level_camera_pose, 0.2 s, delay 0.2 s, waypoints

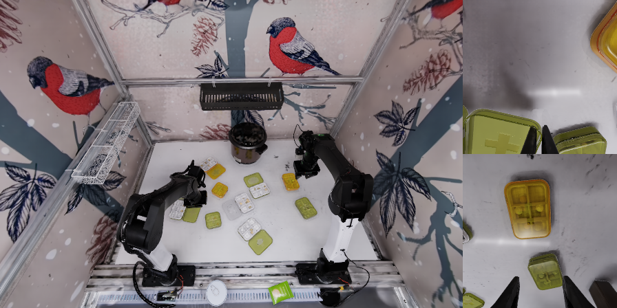R 328 764 501, 1 100 -2, 100 -1 7, 42. L -159 852 400, 12 99 7, 99 -12 4, 5. Camera 887, -1 76 65, 100 1 0
R582691375501600498600499507042 L460713350512599507599488504005

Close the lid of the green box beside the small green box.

R582691375501600499600499507042 L460703350551586500586449501001
